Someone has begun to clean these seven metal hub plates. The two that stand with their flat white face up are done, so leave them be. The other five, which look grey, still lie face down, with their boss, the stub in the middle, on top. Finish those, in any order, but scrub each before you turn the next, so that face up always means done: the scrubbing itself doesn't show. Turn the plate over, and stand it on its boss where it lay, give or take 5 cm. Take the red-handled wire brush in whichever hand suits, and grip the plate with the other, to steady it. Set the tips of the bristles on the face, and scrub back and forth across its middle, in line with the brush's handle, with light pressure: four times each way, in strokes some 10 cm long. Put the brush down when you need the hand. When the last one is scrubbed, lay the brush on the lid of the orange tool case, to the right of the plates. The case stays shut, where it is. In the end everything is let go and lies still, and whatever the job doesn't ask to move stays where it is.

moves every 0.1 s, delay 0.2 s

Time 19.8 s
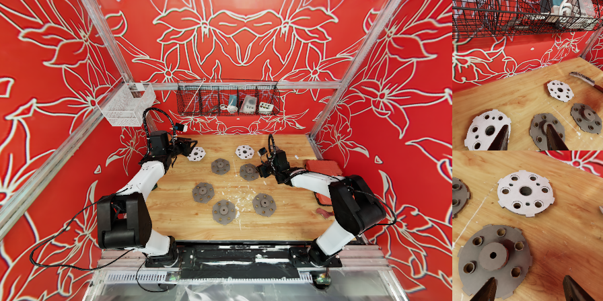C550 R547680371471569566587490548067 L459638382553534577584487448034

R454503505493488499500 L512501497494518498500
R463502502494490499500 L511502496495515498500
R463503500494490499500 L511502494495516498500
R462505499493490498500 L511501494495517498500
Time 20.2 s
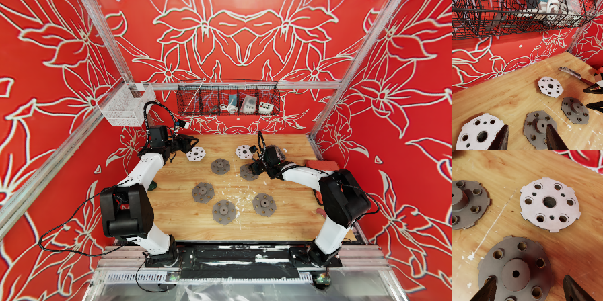C550 R536680374466572561582492556067 L461637383563537568577484438034

R454505501493488498500 L512499496495519498500
R463504498494490499500 L509501494496515498500
R464505496494490499500 L510502492495515497500
R463507496493490498500 L511503491494517497500
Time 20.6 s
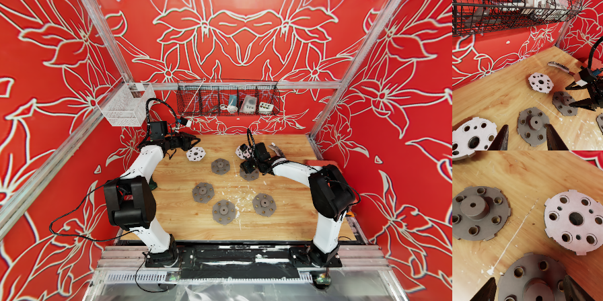C550 R524680376462575554577493564067 L463637384572540557567480429034

R455507499493489498500 L511500494494518497500
R463506496494491498500 L509501492495515497500
R468506493494491498500 L509503488494514496500
R474507493494492498500 L509502488494514496500
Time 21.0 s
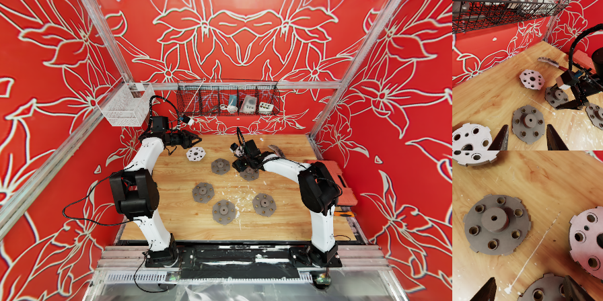C550 R513681377458577548571495570067 L465638385579542546557478421034

R474506496494492498500 L508500492495513496500
R475507495495493498500 L508501491495512496500
R478507493495493499500 L508502489495510496500
R481506493495494499500 L507501489495509495500
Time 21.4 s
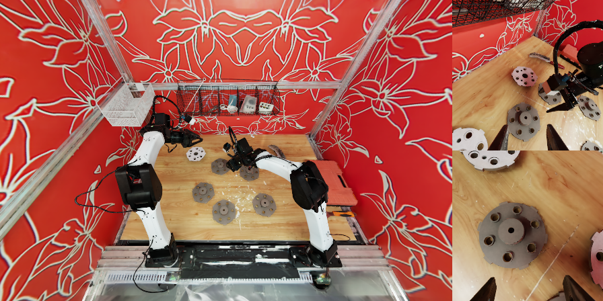C550 R505681377456579542566496575067 L467638385583543536549475417034

R487506494496495499500 L507499491496507495500
R488505495497496499500 L507499492497506495500
R488505495497496499500 L506498493497506495500
R486504496497496500500 L506498494497506496500
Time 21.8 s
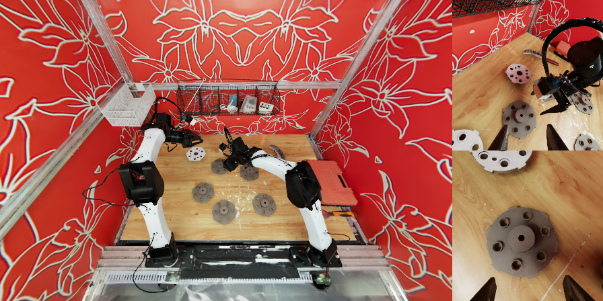C550 R501682377456581539563498577067 L467639383585544530544472415034

R485504496497495500500 L506498496497506496500
R486504495497495500500 L506500494497505496500
R489504495497496500500 L504500494497504496500
R491505494497497500500 L504499495498503497500
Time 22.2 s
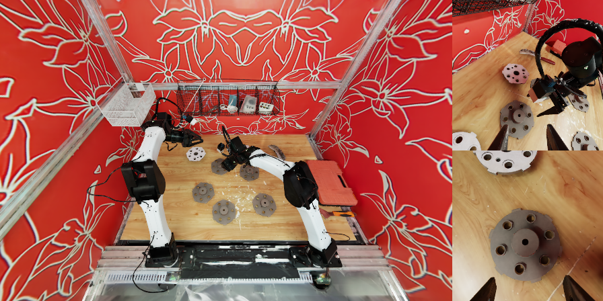C550 R498682377455581537562498578067 L468639383586543526540471413034

R493505494498497500500 L503498497498502497500
R493504495498498500500 L503498497499502497500
R493504496498498500500 L503499498499501497500
R493504496498498500500 L502500499
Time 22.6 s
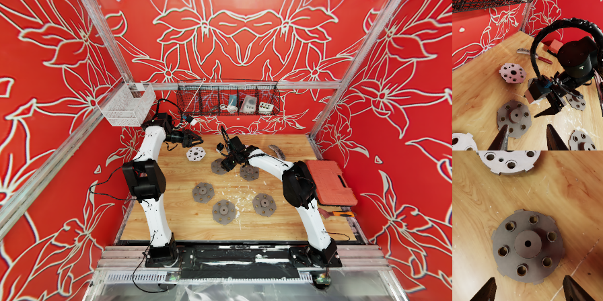C550 R498682377455582536561499579067 L468639382587542524538469413034

R494504496
R497502497
hold
L500502500
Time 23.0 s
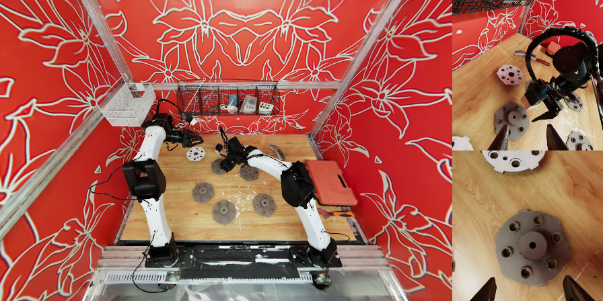C550 R496683376455582534560500580067 L469638382589540523537468413034

L500502500
hold
hold
hold
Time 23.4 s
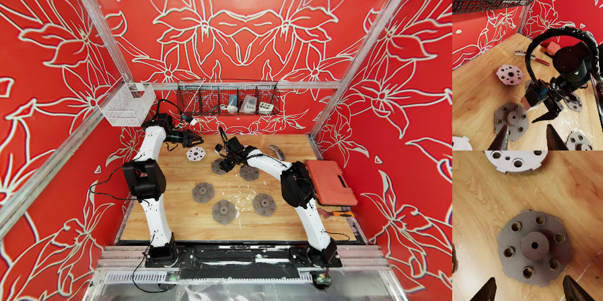C550 R496683376455582534560500580067 L469638382589540523537468413034

hold
hold
R499504504
R497507506
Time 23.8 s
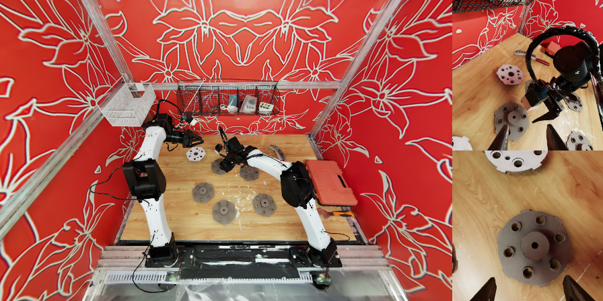C550 R496683376455582534560500580067 L469638382589540523537468413034

R493514511
R492517513
R492516513
R493514510
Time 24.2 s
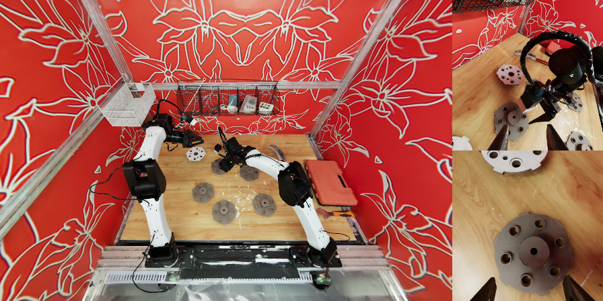C550 R494686378454582534560500580067 L469638382589540523537468413034

R495511508
R496508506
R497507505
R497507504
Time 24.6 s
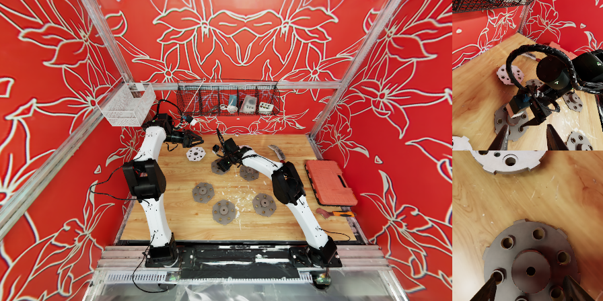C550 R491691381455582534560500580067 L469638382589540523537468413034

R497505503
R497505502
R497506503
R497505502
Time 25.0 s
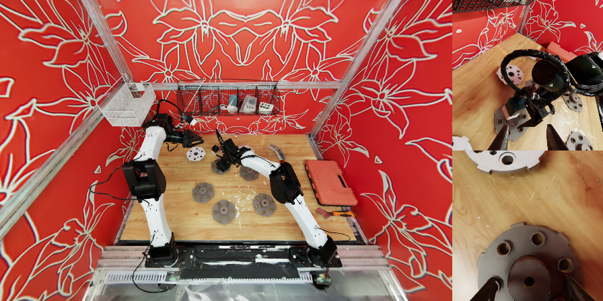C550 R490693382455582534560500580067 L469638382589540523537468413034

R498504501
R499503499
hold
hold
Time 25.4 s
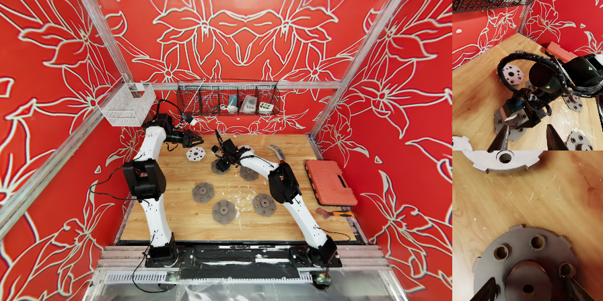C550 R490695383455582534560500580067 L469638382589540523537468413034

hold
R499500499500501500460
R499500500500501500460
R499500500500501500460
R500500500500501500460
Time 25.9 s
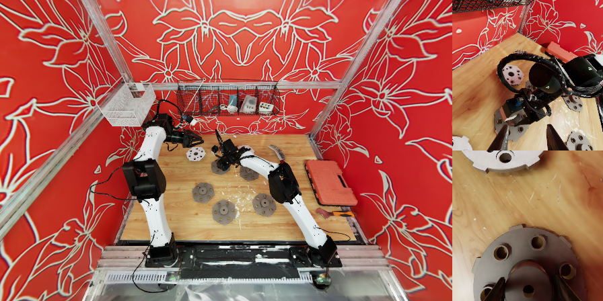C550 R489695383454582534560500580045 L469638382589540523537468413034

R500500500500501500460
R500500500501501500460
hold
hold
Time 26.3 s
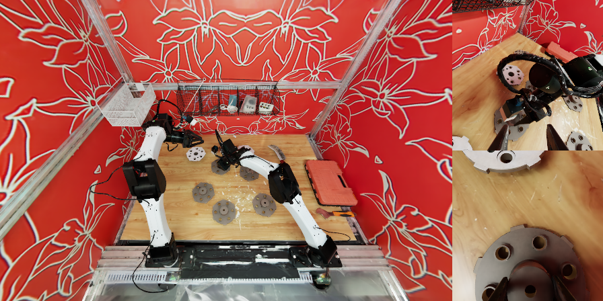C550 R489695383454582533560500580043 L469638382589540523537468413034

R501495501
R501490500
R502476501 L500503502
R504462502502499501490 L500507504
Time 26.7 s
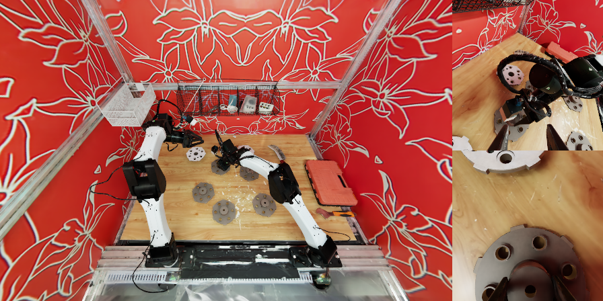C550 R489695383455582534560500580043 L469638382589540523537468413034

R511450507506498503490 L508511506
R516440514511496506490 L516516508
R516435517514496507490 L517515509
R520426524519494511490 L523509510
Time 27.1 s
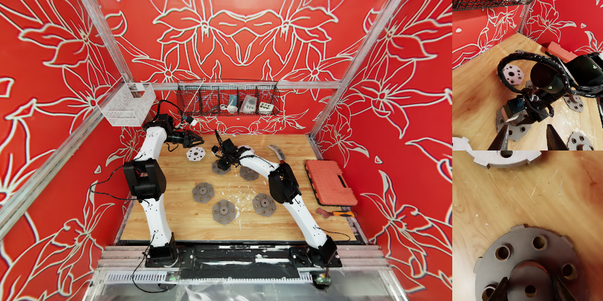C550 R491694381457584532560500580043 L470640382589540522537467413034

R512431526519495512490 L514501510503499501500
R514431527521493514490 L519500509503498501500
R511432527522493514490 L520497508504498501500
R515428526526491515490 L520498507504498501500
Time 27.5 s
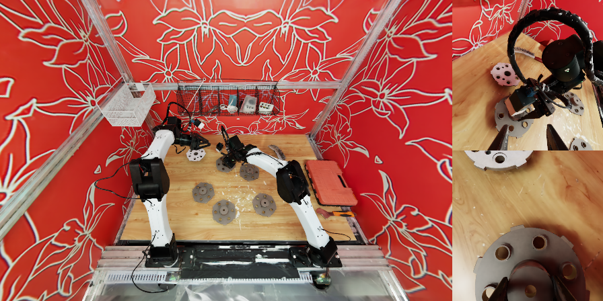C550 R498687384455582536558496581043 L477645383589541520535464413034

R509432523523492514490 L513492507505498501500
R511424526528491515490 L509487507506498501500
R503430523524492513490 L503485506506498501500
R499436517521493512490 L501486505506498501500
